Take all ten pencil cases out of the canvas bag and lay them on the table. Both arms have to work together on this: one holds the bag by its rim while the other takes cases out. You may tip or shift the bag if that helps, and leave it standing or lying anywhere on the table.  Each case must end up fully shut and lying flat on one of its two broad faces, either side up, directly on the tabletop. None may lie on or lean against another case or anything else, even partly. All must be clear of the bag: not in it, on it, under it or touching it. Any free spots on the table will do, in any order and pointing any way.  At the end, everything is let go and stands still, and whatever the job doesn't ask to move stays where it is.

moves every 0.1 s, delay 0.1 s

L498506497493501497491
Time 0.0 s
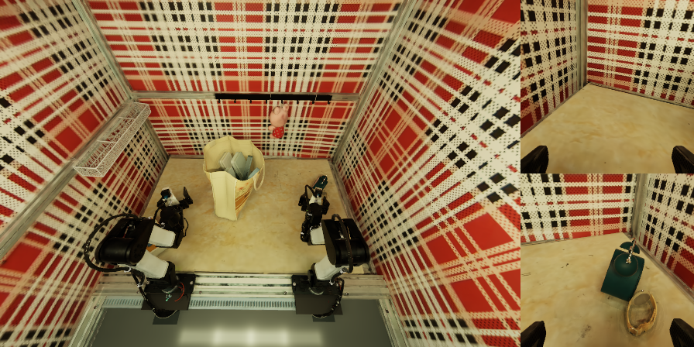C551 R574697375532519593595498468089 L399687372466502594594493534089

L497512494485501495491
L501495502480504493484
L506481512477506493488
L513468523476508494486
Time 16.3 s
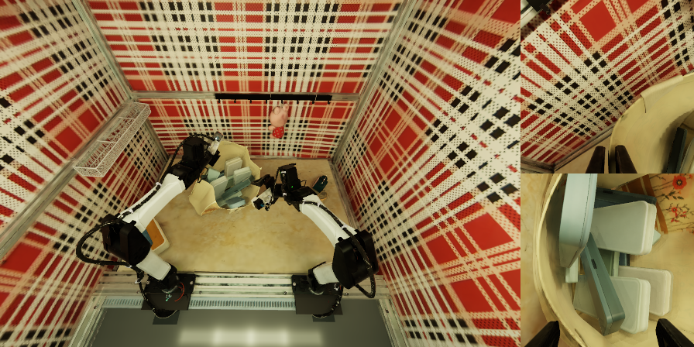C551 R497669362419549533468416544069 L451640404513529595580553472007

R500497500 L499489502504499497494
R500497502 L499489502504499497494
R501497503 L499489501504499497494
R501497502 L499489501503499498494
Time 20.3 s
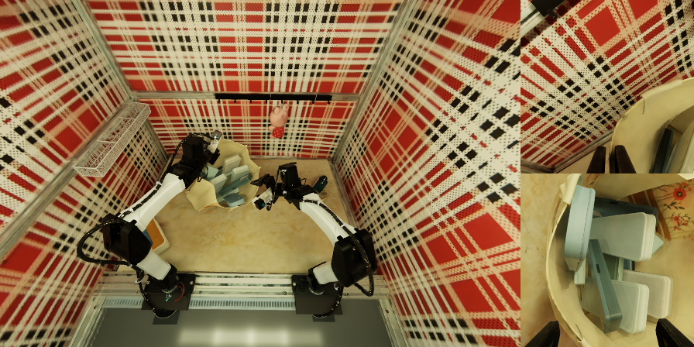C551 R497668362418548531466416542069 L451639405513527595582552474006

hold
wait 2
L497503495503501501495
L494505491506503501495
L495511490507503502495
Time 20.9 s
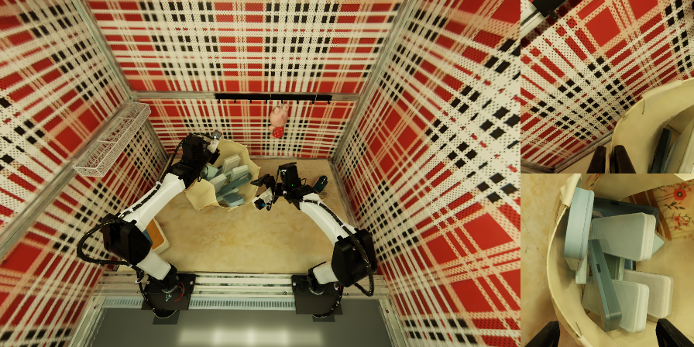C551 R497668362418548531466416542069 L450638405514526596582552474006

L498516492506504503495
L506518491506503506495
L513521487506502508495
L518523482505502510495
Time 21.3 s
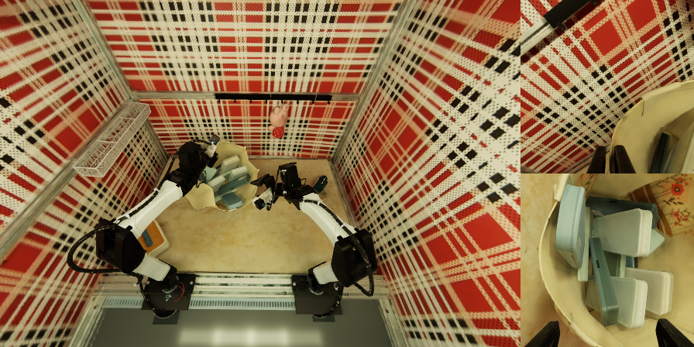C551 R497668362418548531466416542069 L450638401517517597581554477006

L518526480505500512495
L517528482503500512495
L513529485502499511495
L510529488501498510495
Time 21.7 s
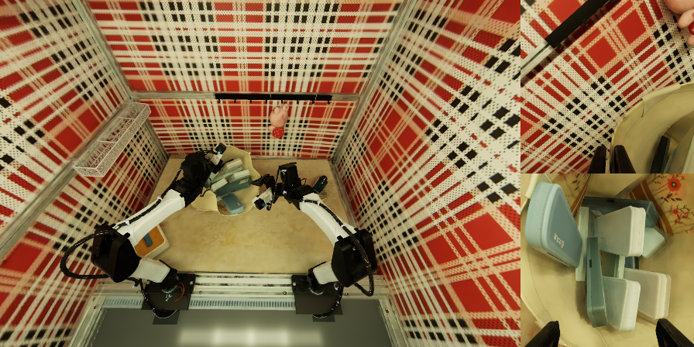C551 R497668362418548531466416542069 L457638394519508598577561480005

L506529493499498508495
L504529495498498508495
L504530495497498508495
L505530494497498508495
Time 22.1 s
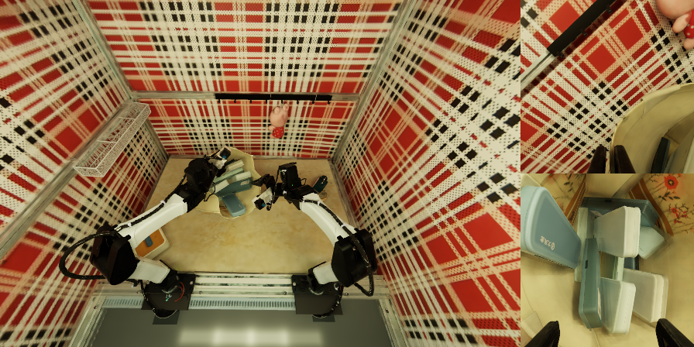C551 R497668362418548531466416542069 L460638391518504598575564484005

L505531493497499508495
L505531493497499508495
L505531493496499508495
L504531495495499508495
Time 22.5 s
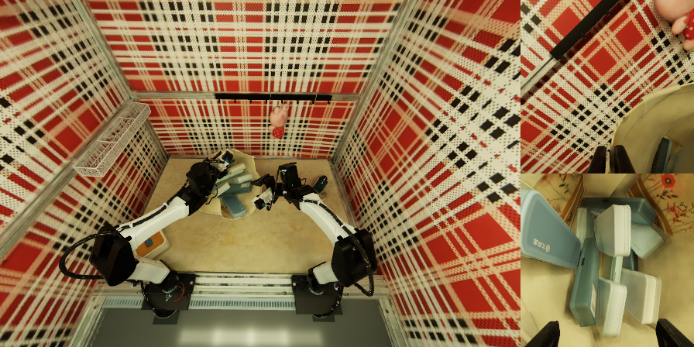C551 R497668362418548531466416542069 L462639389517501598574566486005

L502530497495499507495
L501530499494499507495
L500530499494500507495
L500530500494500507495
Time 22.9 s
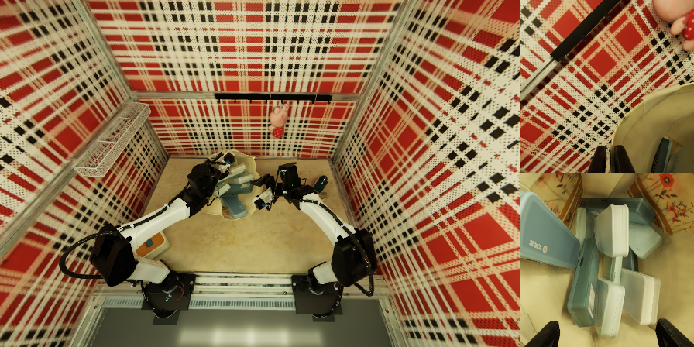C551 R497668362418548531466416542069 L462639388517500599573567487005

L500530499494500507495
L500529500493500506495
L500528501493499506495
L500527503492499505495
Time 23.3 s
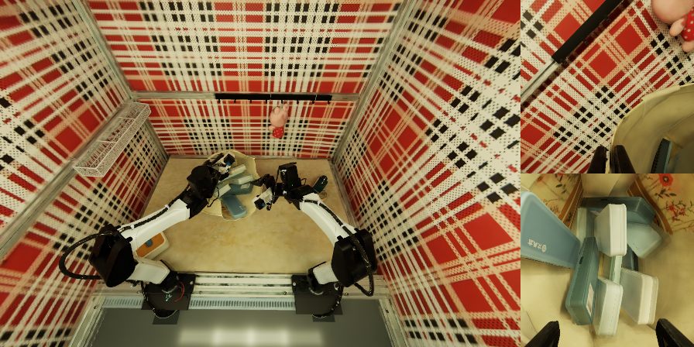C551 R497668362418548531466416542069 L463639388518498598573568488005

L499527503492499505495
L499526503492499505495
L499526503492499505495
L499526503492499505495
L499525503492499505495
L499525503493499505495
L499525503492499505495
L499525503492499505495
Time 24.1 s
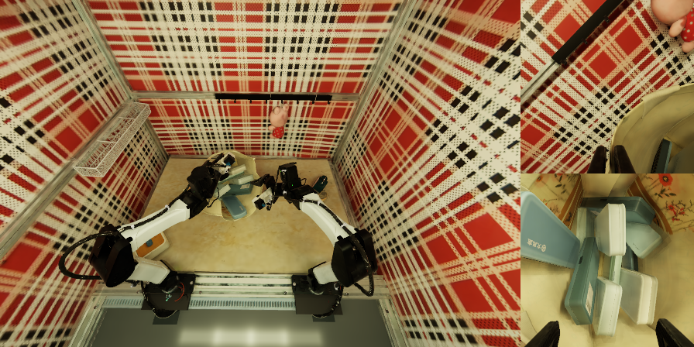C551 R497668362418548531466416542069 L463639387518498598572568488005

L499525503492499505495
L499524503493499505495
L499523503493499504495
L499523503493499504495
L499523503493499504495
L499523503493499504495
L499523503493499504495
L499523503493499504495
L499523503493499504495
L499523503493499504495
L499523503493499504495
L499523503493499504495
L500500500500500500495
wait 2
L500502500
L504505496
L508507492501500502495
L511509489
L511508489501500502495
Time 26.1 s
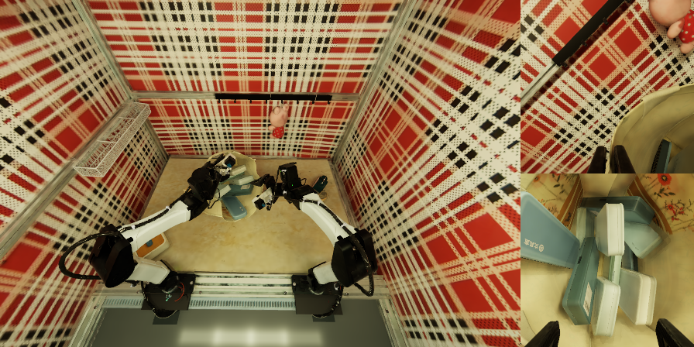C551 R497668362418548531466416542069 L464640386518496598572569489005

L509508491
L506506494
L505507495
L505507495499499501495
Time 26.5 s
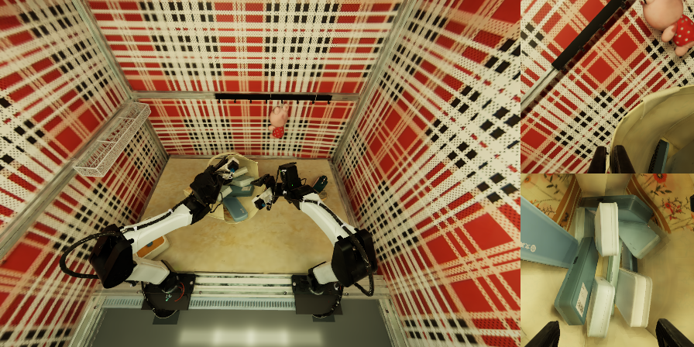C551 R497668362418548531466416542069 L467641383519494598571570490005

L506508494
L507508494
L505508495499499501495
L503507497
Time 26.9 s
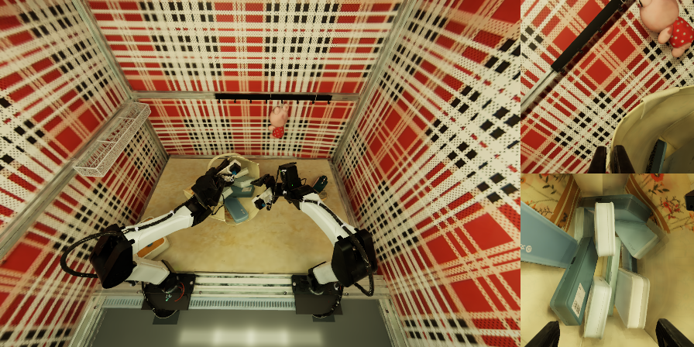C551 R497668362418548531466416542069 L468641381519494598570571491005

L501506499
L500505501
L500505501
L500505501
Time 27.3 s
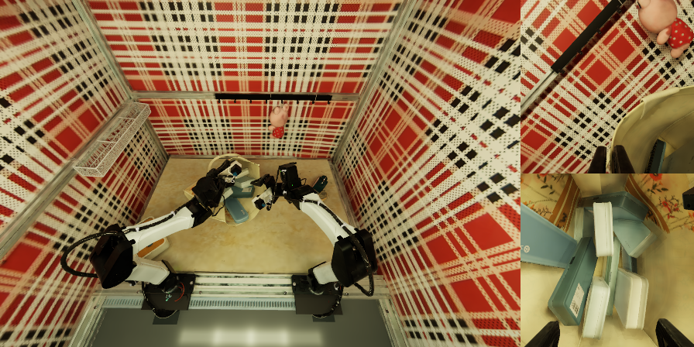C551 R497668362418548531466416542069 L469642380519493598570571491005

L500505501
L500505501
L500505501
L500505501
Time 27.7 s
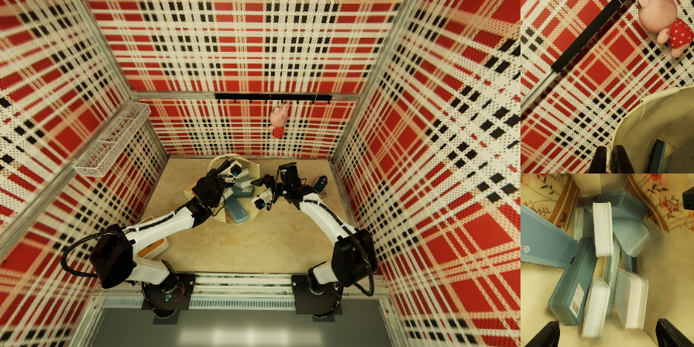C551 R497668362418548531466416542069 L469642380519493598570571491005

L500505501
L499504502
L499504502
L499504502
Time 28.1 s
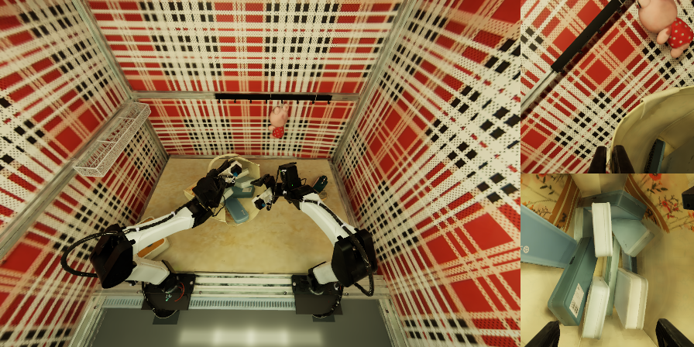C551 R497668362418548531466416542069 L469642380519493598570571491005

L499504502
L499504502
L499504502
L499504502
R495507511499507497489 L500504502
R490514521498514493489 L500504502
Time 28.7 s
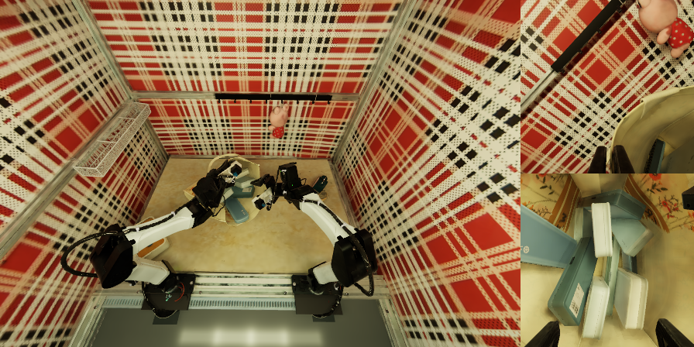C551 R497668362418549531466416543066 L469642380519493598570571491005

R486521532498521491485 L500504502
R484524538499524490491 L499504502
R488524541500526490491 L499504502
R492519540502525491495 L499504502
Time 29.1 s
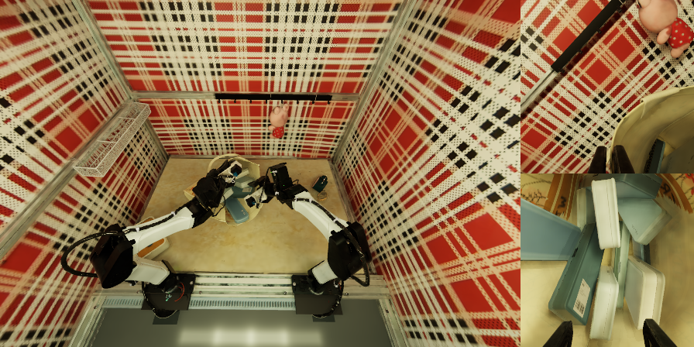C551 R492674367428557540466421551049 L469642380519493598570571491005

R494513536503522493500 L499504502
R498507527504516496500 L499504502
R498506522504514497500 L499504502
R496506519504512498500 L499504502
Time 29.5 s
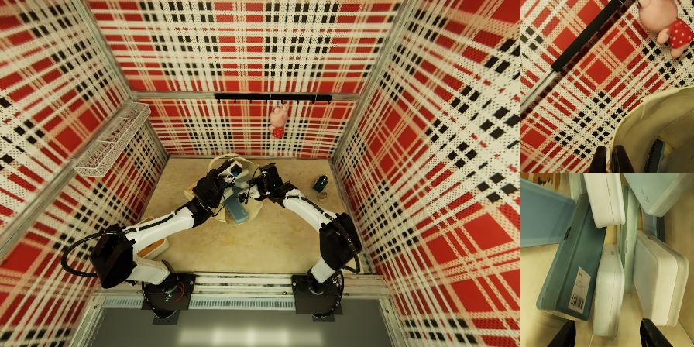C551 R491679374441563552469424557046 L469642380519493598570571491005

R493507518503511498500 L499504502
R492507516503509499500 L500504502
R493506516503509499500 L499504502
R493504515504508499500 L500504502
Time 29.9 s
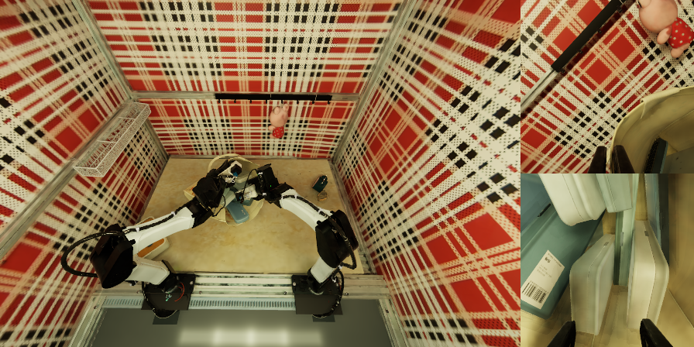C551 R490682377448564556472425559046 L469642380519493598570570491005

R492504515504508499500 L500504502
R493504514503507499500 L499504502
R495502512503506500500 L499504502
R496500511503504500500 L499504502
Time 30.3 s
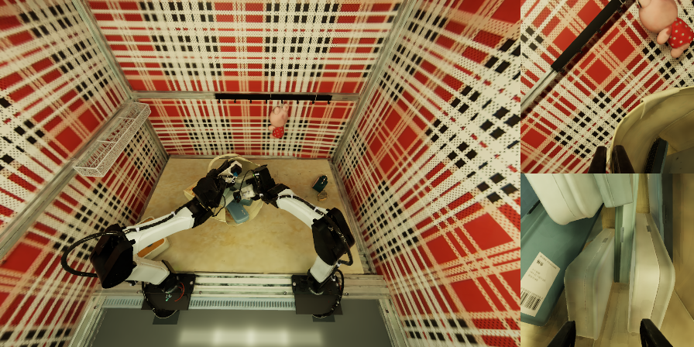C551 R489683379452565560474425560046 L469642380519493598570570491005

R496499509503503501500 L499504502
R495499508503502501500 L499504502
R495500507503501501500 L499504502
R495500507503501500500 L499504502
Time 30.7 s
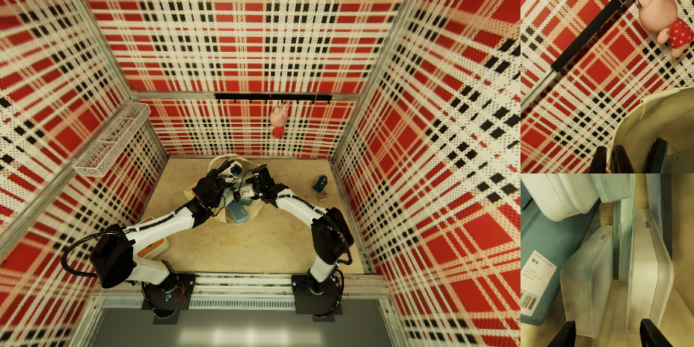C551 R489683380454564561475424560046 L469642380519493598570570491005

R495500506 L499504502
R497500504 L499504502
R499498502 L500504502
R500499501 L499504502
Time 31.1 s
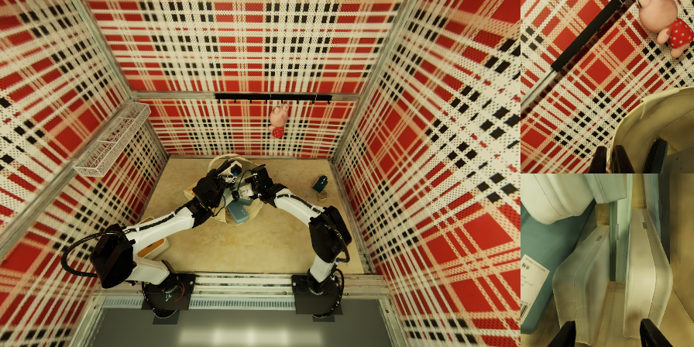C551 R488684381454563563475423559046 L469642380519493598570570491005

L499504502
L499504502
L499504502
L499504502
R500515499500502500500 L499504502
R500530499500504499500 L499504502
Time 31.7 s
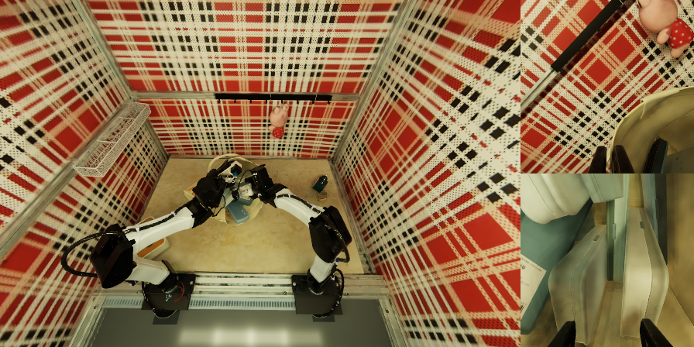C551 R488683381454562563476423559046 L469642380519493598571570491005

R500534498499505499500 L499504502
R499541500498506498500 L499504502
R497536506499507498500 L499504502
R493531513500507499500 L499504502
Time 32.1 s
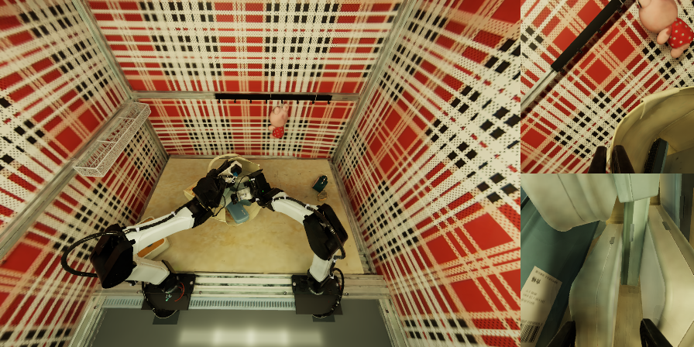C551 R486691382457563565477423559046 L469642380518494598570570491005

R491530517500507499500 L500503501
R496525515499506499500 L503502500
R503522512499506498500 L509502497499504501496
R506511505499504499500 L510502497500505501496
